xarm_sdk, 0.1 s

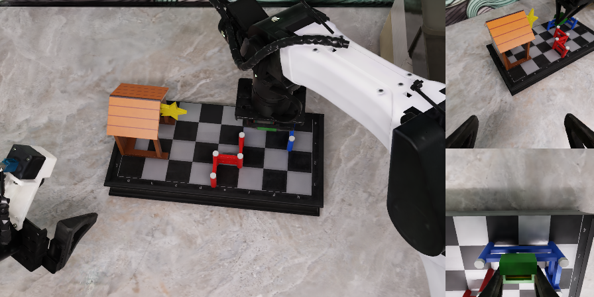R 397 -74 81, 17 -2 -99, -10 -100 0, 31. L 227 213 147, 68 -47 -56, -57 -82 -1, 92. Camera -24 -11 731, 50 1 -87, 1 -100 -1
right.set_servo_cartesian([397.2, -74.0, 81.5, 179.7, -9.7, -5.6])
right.set_gripper_position(289)
left.set_servo_cartesian([227.4, 212.8, 147.2, -179.4, -55.9, -35.1])
left.set_gripper_position(846)

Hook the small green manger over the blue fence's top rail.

right.set_servo_cartesian([397.1, -73.0, 75.6, 179.8, -9.7, -5.6])
right.set_gripper_position(0)
left.set_servo_cartesian([227.6, 212.8, 147.4, -179.3, -55.9, -35.1])
left.set_gripper_position(850)
